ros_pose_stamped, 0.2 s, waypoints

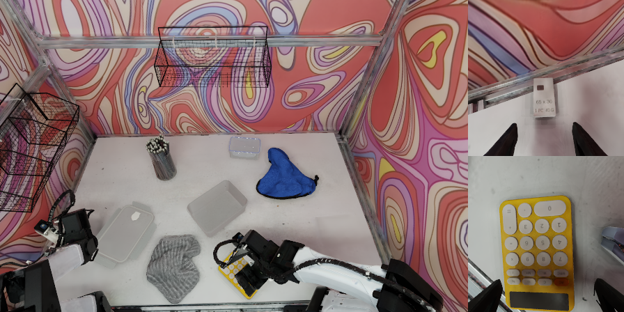R 125 -118 44, 15 30 -94, 68 -73 -12, 91. L 221 487 57, 27 75 -61, 94 -35 -1, 53. Camera -120 -67 905, 63 0 -77, -2 -100 -1
right_pose: {position: {x: 0.1251, y: -0.1182, z: 0.0442}, orientation: {x: -0.921, y: -0.352, z: -0.126, w: 0.113}}
right_gripper: {position: 0.0906}
left_pose: {position: {x: 0.2214, y: 0.4869, z: 0.0572}, orientation: {x: -0.737, y: -0.510, z: -0.363, w: 0.256}}
left_gripper: {position: 0.0531}

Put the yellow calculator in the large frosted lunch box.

right_pose: {position: {x: 0.1252, y: -0.1072, z: 0.0348}, orientation: {x: -0.911, y: -0.367, z: -0.121, w: 0.145}}
right_gripper: {position: 0.0914}
left_gripper: {position: 0.0541}
